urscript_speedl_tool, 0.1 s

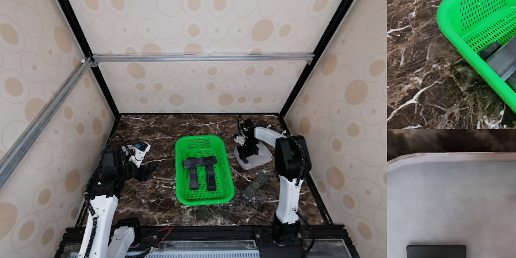R 297 861 527, -1 100 2, 91 0 42, 40. L -185 658 374, 45 57 68, 83 0 -55, 72. Camera 881, 1 76 65, 100 -1 0

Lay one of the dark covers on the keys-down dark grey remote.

speedl(in_tool([0.000, 0.000, 0.000, 0.00, 0.00, 0.00]), a=5) # right
rq_move(146) # right
speedl(in_tool([0.000, 0.000, 0.000, 0.00, 0.00, 0.00]), a=5) # left
rq_move(56) # left
